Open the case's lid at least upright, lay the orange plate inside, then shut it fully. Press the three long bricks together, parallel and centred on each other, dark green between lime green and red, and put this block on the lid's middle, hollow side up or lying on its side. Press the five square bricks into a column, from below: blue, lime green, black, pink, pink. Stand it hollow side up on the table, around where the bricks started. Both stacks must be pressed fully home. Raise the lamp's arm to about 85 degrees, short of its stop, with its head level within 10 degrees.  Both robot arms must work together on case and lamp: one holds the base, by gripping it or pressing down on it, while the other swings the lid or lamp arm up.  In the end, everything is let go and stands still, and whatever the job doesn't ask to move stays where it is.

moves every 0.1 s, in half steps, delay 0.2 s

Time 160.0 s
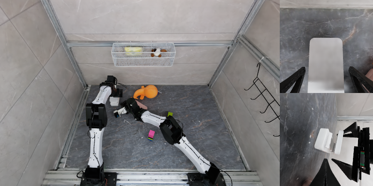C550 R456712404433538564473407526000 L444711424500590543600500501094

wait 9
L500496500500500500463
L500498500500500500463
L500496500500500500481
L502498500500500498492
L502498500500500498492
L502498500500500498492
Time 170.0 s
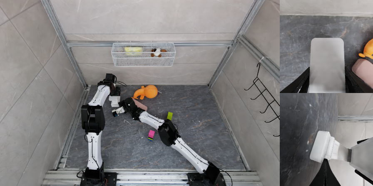C550 R452716408433536564474407525000 L445698418499588548600500502066

R529636466472498468500 L502478493
R529636466470498468500 L501464479506500501490
R528636464470498468500 L502454458508502500490
R528636464470498468500 L501452446508502500490
R528636464470498468500 L502462442
R528636464470498468500 L502474442
R529636466470498468500 L503486446
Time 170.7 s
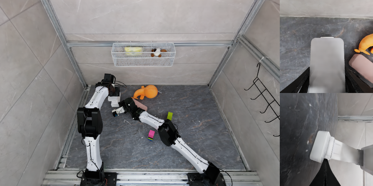C550 R452716408433536565474407525000 L445690410499585552600500502066

R528636464470498468500 L502492450496502501490
R528636464470498468500 L503500462
R529636466470498468500 L502504467494502501490
R528636464470498468500 L502506465494502501490
R528636464470498468500 L502508465492502502490
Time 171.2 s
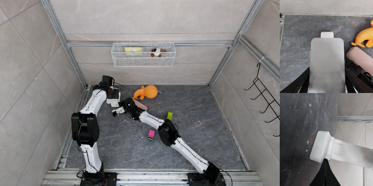C550 R452716408433536565474407525000 L445686403499584554600500502066

R528636464470498468500 L502508467492502502490
R528636464470498468500 L503508468494502501490
R528636464470498468500 L503508468494502501490
R528636464470498468500 L501508471
R529636466470498468500 L502506475496502501490
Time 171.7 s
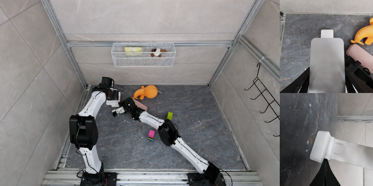C550 R452716408433536565474407525000 L445685399499584554600500503066

R529636466470498468500 L501504479
R528636464470498468500 L502502481498502500490
R528636464470498468500 L503502485
R528636464470498468500 L501504487
R529636466470498468500 L502504489
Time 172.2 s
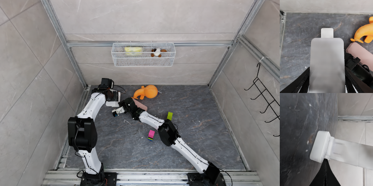C550 R452716408433536565474407525000 L445685397499584554600500503066

R529636466470498468500 L502504491
R528636464470498468500 L502504491
R529636466470498468500 L502504491
R529636466470498468500 L502504493
R529636466470498468500 L503504495
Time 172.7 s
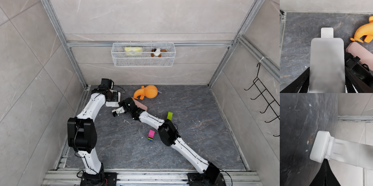C550 R452716408433536565474407525000 L445685396499584554600500503066

R528636464470498468500 L501504496
R528636464470498468500 L501504496
R529636466470498468500 L501504496
R529636466470498468500 L501504496
R528636464470498468500 L501504496
R528636464470498468500 L501504496
R528636464470498468500 L501504496
R522606472477498473500 L501504496
R514578480483498480500 L501504498
R508558484486498485500
R505530488491498490500
R502502491496500493500
R499482494499500496500
R518474473
R540466453
R538462454
R537452456 L491502506502494500529
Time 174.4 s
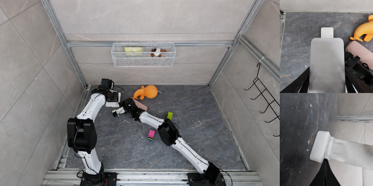C550 R455716405433537564474407526000 L447684395500585553600500500066

R533422459508498506500 L484500510502492501529
R535402458508498508500 L482502509503492503519
R534384461511498510500 L484516502495494505500
R529364466514498515500 L487524497491494504500
R514360482516500517500 L486528493491494504500
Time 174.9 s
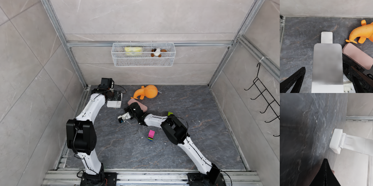C550 R466721394436547561466412533000 L448681397502581559600498500094

R506348490519500520500 L486528493489494505500
R508326498516506525500 L485504481489496505500
R506350499513506521500 L487504481489496505500
R511332502509512527500 L490478469491496504500
R505358505508510523500 L491482471491498504500
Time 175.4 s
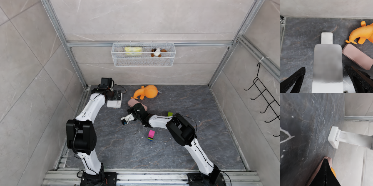C550 R472711389436546562468411533000 L447680397502582558600498500094

R524382498503520528500 L491460463493498504500
R538402497498530533500 L490446459493498504500
R552416494495538540540 L491464463493498504500
R551406500497542546540 L491486471491496504500
R548390503501544553535 L490514478489496505500
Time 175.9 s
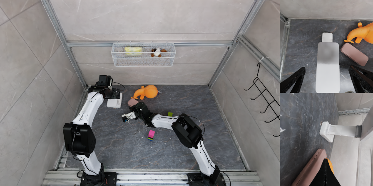C550 R480706386442545568481412543026 L447668393502580559600498501094

R547382505503544555511 L492526483486496503500
R546382503504546557505 L493524487488498503500
R548386503504546557500 L493524489489498505500
R548392503504546557500 L494520493491498504500
R550398502503546555500 L495518497495498503500
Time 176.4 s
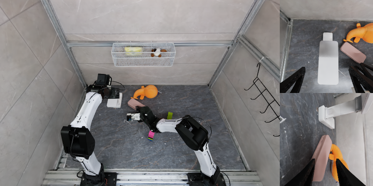C550 R491705384453542578507414550048 L446669391501582557600498502094

R552400502503546555500 L498514500
R554402501501546555500 L500512502
R554404501501546555500 L500512502
R554406501501546555500 L502512501
R555414499501548553500 L502510501
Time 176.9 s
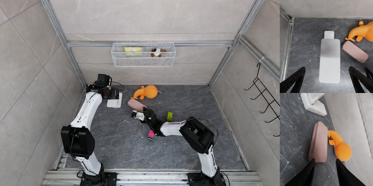C550 R504702382470539587541423549048 L445670390499583556600500503094

R559422496498548550500 L502506500
R560430494497548548500 L502504500
R562434493495546548500
R564436493495546548500
R566440492495548547500
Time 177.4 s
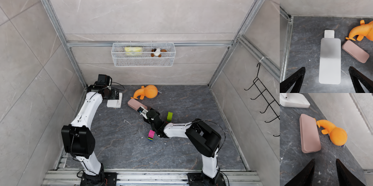C550 R514700380485541590569438539048 L445671390499583555600500503094

R566440492495548547500
R570446493494548545500
R575448494494550545500
R577450494494550545500
R576452492494550543500
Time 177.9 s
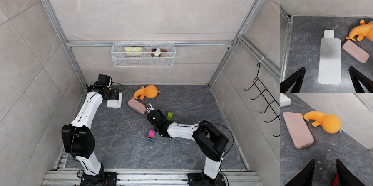C550 R524699378498546589586456525048 L446671390499583555600500503094

R574450490496548542500
R572450491496550542500
R570448491496550542500
R570446493496550542500
R566440494498548544500
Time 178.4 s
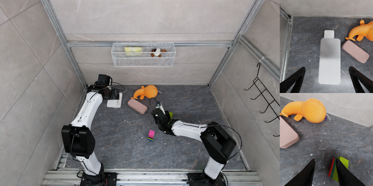C550 R539701374514558580597477500048 L446671390499583555600500503094

R561452496500546543500
R552464495502542541500
R534468498504532534500
R517474502506520525500
R505478503509512518500
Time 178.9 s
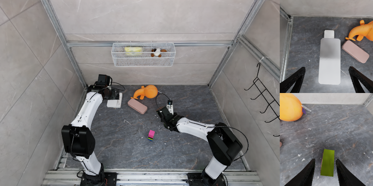C550 R550702373523566572597492476048 L446671390499583555600500503094

R503482503510506514500
R503486505509506510500
R500484510511504510500
R499482515511504510500
R499488513510504508500
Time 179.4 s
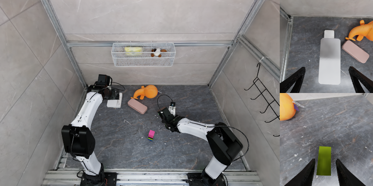C550 R551705371523567571596496473048 L446671390499583555600500503094

R501490512510504508500
R499488513510504506500
R499480513510504506500
R499474515510504506500
R499470515510504506500
